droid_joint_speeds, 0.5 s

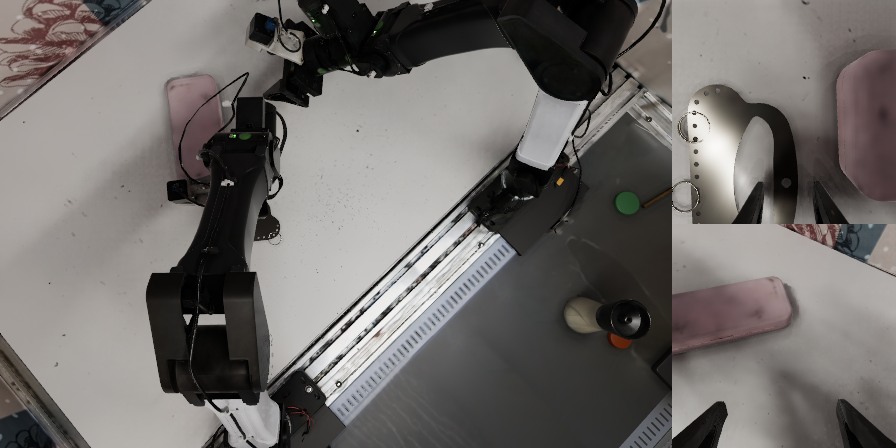R joints 17 106 55 12 -20 -15, 433 -106 74, 58 55 -59, 68 -73 -2, 82. L joints -42 121 85 -55 -21 -97, 324 90 20, 22 30 -93, 81 -58 1, 36. Camera 86 73 770, 11 -11 -99, -69 -73 0

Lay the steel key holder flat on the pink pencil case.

[0.00, 0.00, 0.00, 0.00, 0.00, 0.00, 0.11, 0.00, 0.00, 0.00, 0.00, 0.00, 0.00, 0.61]
